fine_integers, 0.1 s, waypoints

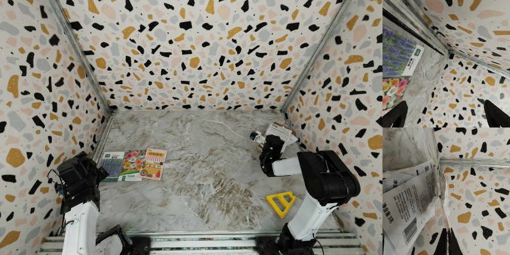R 443 -390 114, 76 -61 -22, 19 -12 97, 3. L 280 457 177, 80 38 -47, 27 46 84, 94. Camera -55 61 795, 64 -2 -77, -1 -100 1
44322,-38961,11419,16475,8125,6146,348,28027,45713,17660,8900,20433,10141,9388

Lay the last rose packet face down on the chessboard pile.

44537,-39533,10283,16363,7654,6098,0,27841,45924,17522,8898,20316,10341,9498
